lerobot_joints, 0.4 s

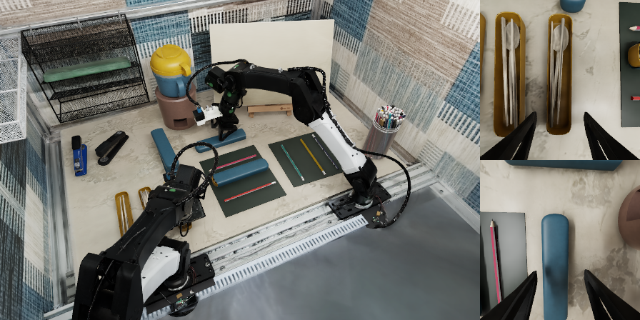R joints 31 140 128 -64 -15 -59, 434 3 56, 5 35 -94, 100 0 5, 70. L joints -39 40 21 -46 -14 -35, 156 230 43, 45 -6 -89, -3 -100 5, 68. Camera -382 294 851, 61 -28 -74, -42 -91 0
{"right_j1.pos": 31.1, "right_j2.pos": 139.6, "right_j3.pos": 127.7, "right_j4.pos": -64.2, "right_j5.pos": -15.3, "right_j6.pos": -58.7, "right_grip.pos": 75, "left_j1.pos": -38.7, "left_j2.pos": 40.5, "left_j3.pos": 21.4, "left_j4.pos": -46.5, "left_j5.pos": -14.3, "left_j6.pos": -35.0, "left_grip.pos": 73}

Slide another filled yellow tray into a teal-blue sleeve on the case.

{"right_j1.pos": 31.3, "right_j2.pos": 140.8, "right_j3.pos": 127.6, "right_j4.pos": -64.2, "right_j5.pos": -14.8, "right_j6.pos": -58.6, "right_grip.pos": 75, "left_j1.pos": -38.2, "left_j2.pos": 42.5, "left_j3.pos": 20.6, "left_j4.pos": -45.0, "left_j5.pos": -13.8, "left_j6.pos": -34.7, "left_grip.pos": 73}
